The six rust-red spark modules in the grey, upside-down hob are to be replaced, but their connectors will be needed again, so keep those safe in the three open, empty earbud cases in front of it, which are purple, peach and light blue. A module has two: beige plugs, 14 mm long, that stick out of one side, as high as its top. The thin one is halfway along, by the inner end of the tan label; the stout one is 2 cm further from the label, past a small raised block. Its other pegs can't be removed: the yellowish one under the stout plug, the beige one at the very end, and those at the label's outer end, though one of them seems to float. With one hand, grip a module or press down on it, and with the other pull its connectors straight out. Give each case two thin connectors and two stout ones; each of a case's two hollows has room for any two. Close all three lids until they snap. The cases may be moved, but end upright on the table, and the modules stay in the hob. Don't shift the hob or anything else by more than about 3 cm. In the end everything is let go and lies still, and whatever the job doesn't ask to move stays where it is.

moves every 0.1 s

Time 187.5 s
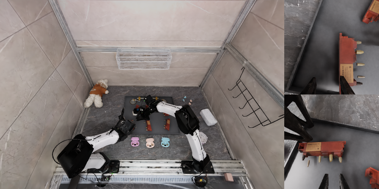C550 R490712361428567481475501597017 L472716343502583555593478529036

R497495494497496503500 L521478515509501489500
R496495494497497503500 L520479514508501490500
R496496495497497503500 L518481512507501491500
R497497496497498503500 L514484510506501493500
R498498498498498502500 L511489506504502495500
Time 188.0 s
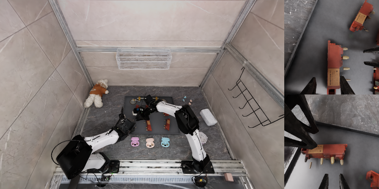C550 R489711360427565478473502596017 L476712347508579561591469528036

R499499498 L507495502501502498500
L504499500
hold
L499502498
L498504497
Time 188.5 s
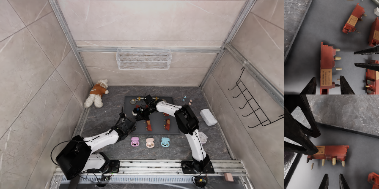C550 R489711360427564477472503596017 L478710348511578562590466527036

L497504497
L498504498
L498503498
L498503498
L498502499
L499502499
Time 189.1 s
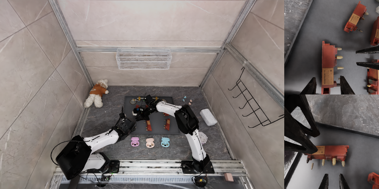C550 R489711360427564477472503596017 L478711347510578561591467527036

hold
hold
R497505499 L501506499
R494509498 L503511498
R492511498 L505516499
R490513496 L505519501
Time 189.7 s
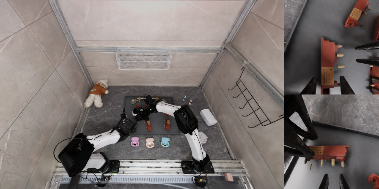C550 R488712360427564477472502596017 L479713347510579560591469526036

R492510496 L503517503502498499500
R494506497 L502513505503497498500
R498504499 L502505505504497498500
R499504500 L500501505503497498500
R499505499 L499499503503498499500
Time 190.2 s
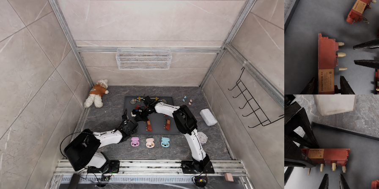C550 R486713359426563477471501596017 L481718347511579560591468526036

R499505499 L497500502502498500500
R500505499 L496501502502498500500
R501505498 L496501501502497500500
R501505498 L496501501
R501504498 L496501500
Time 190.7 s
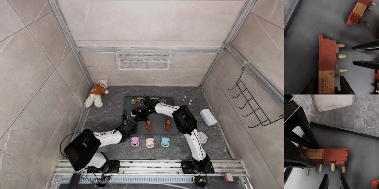C550 R486714360427564478472502596017 L480718348510578561591467527036

R501502499
hold
hold
hold
hold
R496503498 L501500500500501500495
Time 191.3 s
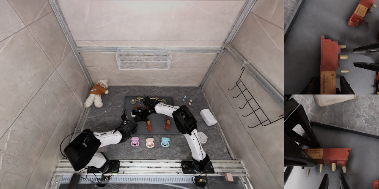C550 R486714359427564478472502596017 L480718348510578562590467527036

R492506496 L501500500500501500495
R488509495 L501500500500501500490
R487511495 L500501500499501500490
R491507498 L500501500499501500490
R495502501 L500501500499501500490
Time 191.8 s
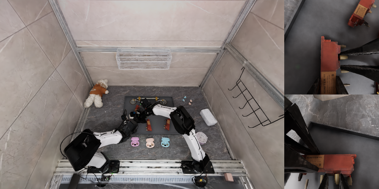C550 R483718357427565477472503596017 L480718348510578562590467527023

R498499503 L501500500499501500490
R498498502 L501500500499501500495
R499498502 L501500500500501500495
R499498502 L501500499499501500495
R499498501 L502500499499501500505
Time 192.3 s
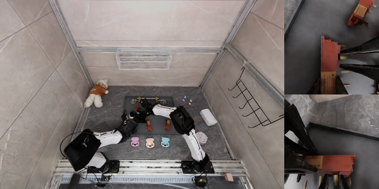C550 R482718357427564477472503596017 L480718348510578562591467527023

R499498501
R499499501
hold
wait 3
R500499500500500500495
R500499500500500500495
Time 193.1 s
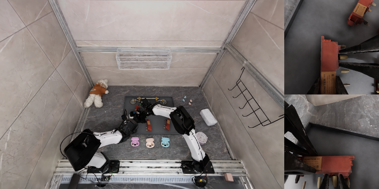C550 R482718358427564477472502596014 L480718348510578561591468527023

R500499500500500500493
R499499500500500500494
R499499500500500500495
R500499499499500500495
R503492500499500500495
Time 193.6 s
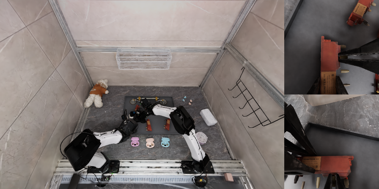C550 R482718358427565478473502596005 L480718348510579561591468527023

R507485502
R514479504499500500505
R520473506
R524472506
R529471508 L497501500
R531469510502499503500 L493502500501498502500
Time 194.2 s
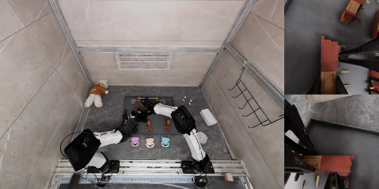C550 R486717358428566476472504596006 L483717348515578561590463524023

R533468510502499504500 L490503500501497504500
R535463495501501505500 L487505498500496505500
R536458480499502507500 L484508496498496507500
R531450457499503509500 L487506498499497505500
R521445442501503511500 L494500501
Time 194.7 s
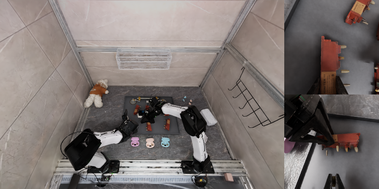C550 R500709351427565478477508597006 L481718348511579561591468526023

R516451430503504508500 L497500501
R513458427504505504500
R513473432507505493500
R516486440509507483500
R517506458510507474500
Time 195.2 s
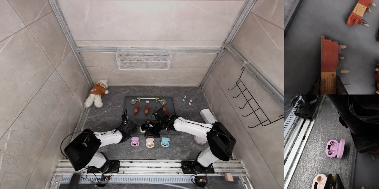C550 R505697320431570481477503597006 L480718348510578561591467527023

R521524470509508467500
R523537486508508467500
R521537496507507470500
R515528505507506478500
R510519508506504485500
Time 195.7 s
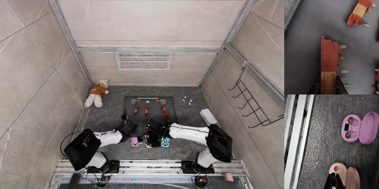C550 R510710312460591488481504598006 L480718348510578562591467527023

R506507508505503493500
R502500507504502497500
R500497505503501499500
R500496504
R499496503
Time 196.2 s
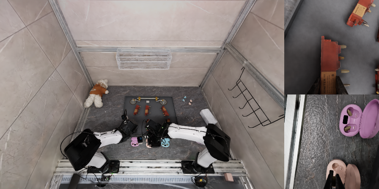C550 R512712313464593491483503599006 L480718348510578562591467527023

R499495503
R499496502
R499497501
hold
hold
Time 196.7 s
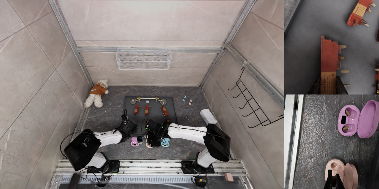C550 R512711313464593492483502599006 L480718348510578562591468527023

R500498500
R500498500
R499498500
R499498500
R499498501
R499498501
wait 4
R501504500
R501509500
R501517500
R502526499
R504529498
R504529498
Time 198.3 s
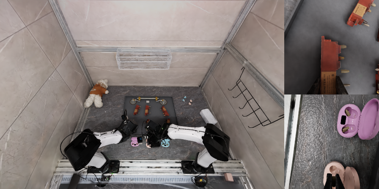C550 R511714314463593493483500599006 L480718348510578562591468527023

R502522499
R502517499
R503514499
R504514498
R505514497498500498500
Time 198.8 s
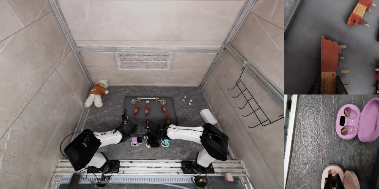C550 R510716314461592494483499599006 L480718348510578562591468527023

R506515497498500497500
R506513497498500497500
R504507498
R501502500
hold
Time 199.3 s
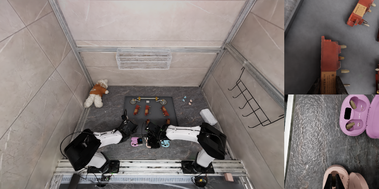C550 R512719313464593493483501599006 L480718348510578562591468527023

hold
hold
hold
R500499499500500500514
R500499499500500500506
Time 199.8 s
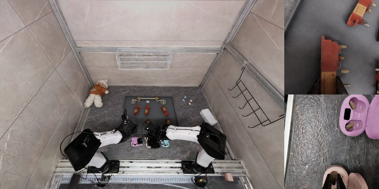C550 R512719313464593493483501599012 L480718348510578562591468527023

R499495500500500501500
R498491501500500502500
R496474504501500504500
R494457505502500506500
R494447516501499513500
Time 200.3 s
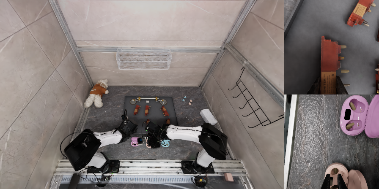C550 R511716313463592492483501599012 L480718348510578562591468527023

R495444527499499521500
R495460546495498527500
R491475555492495531500
R474485563493491532509
R458491565494488531509
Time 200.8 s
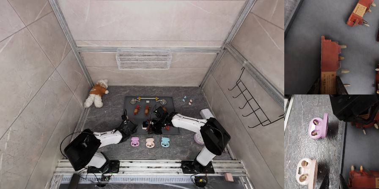C550 R511708335438577487487506599017 L480718348510578562591468527023

R446496558498487525507
R444499550501487520500
R450502534502489513500
R458505524502491508500
R470505510501494505500
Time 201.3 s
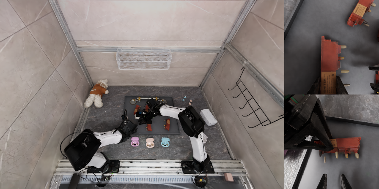C550 R493713354427566480476503597021 L480718348510578562591468527023

R477504500500495503500
R486500496500497502500
R490497498500498502500
R492494501500498503500
R493494501500499503500
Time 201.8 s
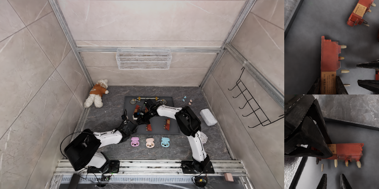C550 R490715354428566478474503596021 L480718348510578562591468527023

R493494501
R494495500
R495496500
R496497500
R497499499
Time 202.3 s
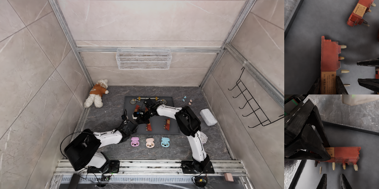C550 R489714354426564478473502596021 L480718348510578562591468527023

hold
hold
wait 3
R498502500
R496505499
R492508498
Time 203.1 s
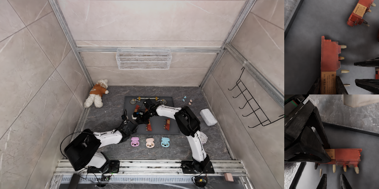C550 R488714354426564477472503596021 L480718348510578561591468527023

R490511497
R490510497
R491507499
R495504501
R498501503
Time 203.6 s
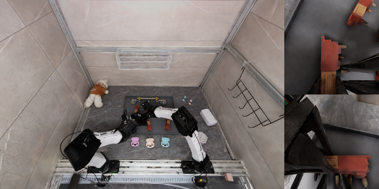C550 R484717352426563476471504596022 L480718348510578561591468527023

R500501504
R501501503
R501501503
R501502503
R501502503
R501502503
R501501502
R501501502
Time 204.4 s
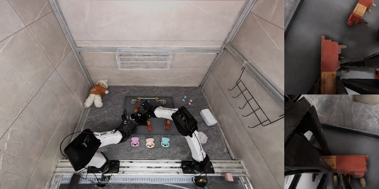C550 R484717352426563477472503596022 L480718348510578561591468527023

hold
hold
hold
R500500500500500500495
R500500500500500500495
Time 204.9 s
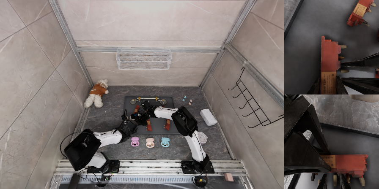C550 R484718352427564477473503596019 L480718348510578561591468527023

R500500500500500500490
R500500500500500500492
R500500500500500500493
R499500500500500500495
R504492500500500500495
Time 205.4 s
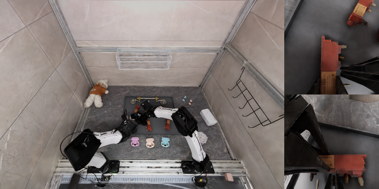C550 R484718353427564478473502596004 L480718348510578561591468527023

R508485501
R515480503
R520475503
R526474505500499501505
R530472507
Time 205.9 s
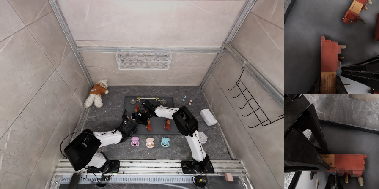C550 R487717353428565476472504596004 L482718348514578561590464525023

R532470508501500503500 L495500501501498502500
R533470508502500503500 L491502500501497504500
R532464491500501507500 L487505498500496505500
R526459473499500511500 L491501502502497503500
R519455444498499513500 L495500502502498501500
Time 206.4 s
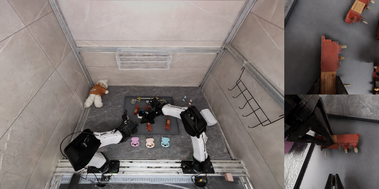C550 R500711352426564478477506597004 L481718347512579560591467526023

R512450431499500515500 L496500501
R511455425501501509500 L497500501
R511460426504502502500 L498500501
R513476440507504489500
R517494452508506478500
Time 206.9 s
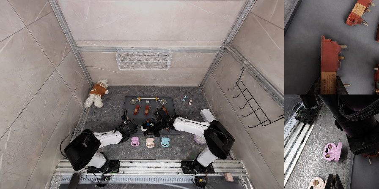C550 R504697322425563479475502597004 L480718348511578562591467526023

R520519469508508468500
R525540478507508462500
R525540489507508464500
R521532498508507468500
R518523502506506477500
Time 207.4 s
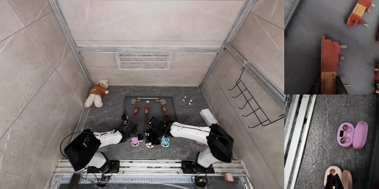C550 R508706314451586487479503598004 L480718348511578562590467527023

R514517503505504484500
R512510502503503490500
R508505501502502494500
R505500501502501497500
R503499500
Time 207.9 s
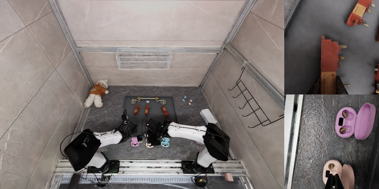C550 R511711315463592491483502599004 L480718348511578562590467527023

R502498499
R502498499
R502498499
R501498499
R500497500
